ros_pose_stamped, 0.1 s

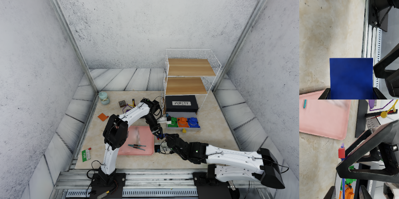R 193 -47 163, 71 36 -60, 61 11 78, 31. L 222 -13 135, -51 -49 -71, -78 -9 62, 49. Camera -135 56 890, 66 0 -75, -1 -100 0
right_pose: {position: {x: 0.1929, y: -0.0469, z: 0.1633}, orientation: {x: 0.534, y: 0.719, z: 0.398, w: 0.198}}
right_gripper: {position: 0.0315}
left_pose: {position: {x: 0.2221, y: -0.0127, z: 0.1348}, orientation: {x: 0.736, y: -0.558, z: -0.060, w: 0.378}}
left_gripper: {position: 0.0491}

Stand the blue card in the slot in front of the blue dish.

right_pose: {position: {x: 0.1978, y: -0.0437, z: 0.1529}, orientation: {x: 0.526, y: 0.726, z: 0.397, w: 0.195}}
right_gripper: {position: 0.0302}
left_pose: {position: {x: 0.2221, y: -0.0127, z: 0.1348}, orientation: {x: 0.737, y: -0.558, z: -0.059, w: 0.378}}
left_gripper: {position: 0.0432}
